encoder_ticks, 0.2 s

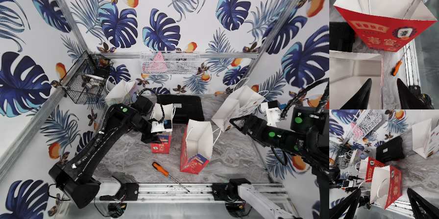R joints 4 55 98 -82 -21 31, 185 -232 398, 70 40 -59, -5 -80 -59, 94. L joints -31 82 89 -79 31 57, 207 85 258, -3 -57 -82, -100 3 2, 54. Camera -55 58 798, 63 0 -78, 0 -100 0
2094,2674,3164,1116,1812,2406,94,1698,2981,3056,1149,2399,2694,54

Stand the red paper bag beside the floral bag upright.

2094,2674,3164,1116,1812,2406,94,1694,2967,3020,1186,2391,2675,53
